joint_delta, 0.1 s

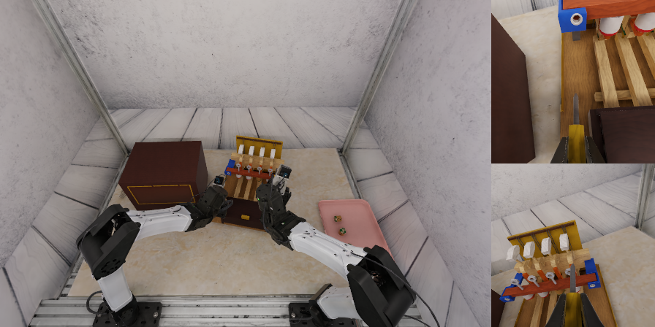R joints 38 75 43 15 46 28, 372 -169 240, 96 -16 -22, -21 -94 -25, 14. L joints -43 104 60 -2 -24 -19, 381 40 88, 74 -14 -66, -24 -97 -7, 14. Camera -129 -73 881, 67 1 -74, 0 -100 -1

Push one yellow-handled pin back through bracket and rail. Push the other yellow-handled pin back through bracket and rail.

R504513476452497514486 L493464504529477492486
